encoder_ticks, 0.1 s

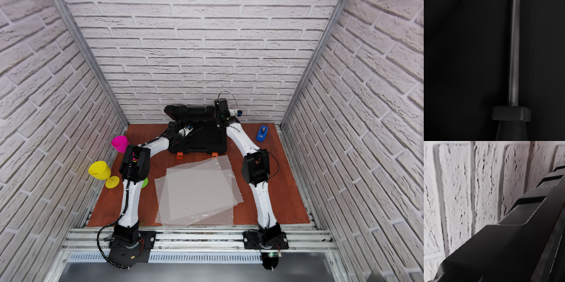R joints 22 134 131 -21 18 98, 639 -104 248, 91 3 -41, -41 -1 -91, 58. L joints -16 134 100 -8 0 35, 593 134 48, 70 -21 -69, -61 -68 -41, 50. Camera -123 -50 891, 63 -1 -78, 0 -100 1
2300,3574,3534,1805,2256,3168,58,1868,3571,3180,1952,2048,2442,50

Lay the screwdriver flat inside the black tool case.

2300,3574,3534,1805,2256,3168,49,1862,3485,3146,1882,2048,2441,50
